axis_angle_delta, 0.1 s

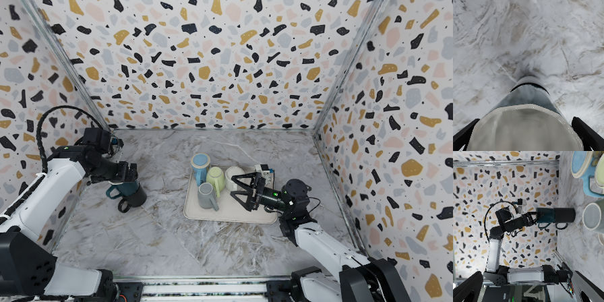R 263 -96 228, 34 94 0, -1 0 -100, 94. L 342 308 167, 36 0 -93, 1 -100 0, 94. Camera -59 -55 792, 64 -2 -77, -1 -100 2

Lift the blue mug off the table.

right position: 0.0 0.0 0.0; gripper: 9.5
left position: -0.8 0.0 0.4; rotation: 0.04 1.00 0.01 2.2; gripper: 9.5
